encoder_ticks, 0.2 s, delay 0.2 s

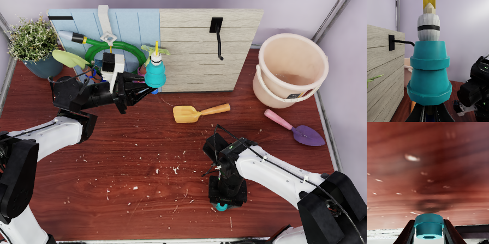R joints 34 91 48 -59 -12 41, 134 -169 31, -33 4 -94, -14 -99 1, 35. L joints -18 108 58 72 64 -26, 381 31 280, 13 -98 16, -99 -11 12, 11. Camera -7 -7 861, 44 -6 -90, -2 -100 5
2437,3080,2589,1374,1907,2513,35,1847,3275,2705,2870,2775,1747,11

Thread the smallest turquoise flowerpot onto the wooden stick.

2444,2936,2767,1163,1853,2652,0,1800,3402,2579,2901,2832,2074,0
